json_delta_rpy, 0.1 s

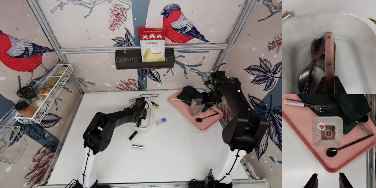R 429 -387 191, 29 -3 -96, -9 -100 0, 30. L 474 27 42, 60 -20 -77, -31 -95 0, 12. Camera -79 30 817, 70 0 -72, -2 -100 -2

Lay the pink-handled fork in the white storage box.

{"right": {"grip": 0.33}, "left": {"position": {"x": -0.5, "y": 0.1, "z": -0.5}, "grip": 0.00}}
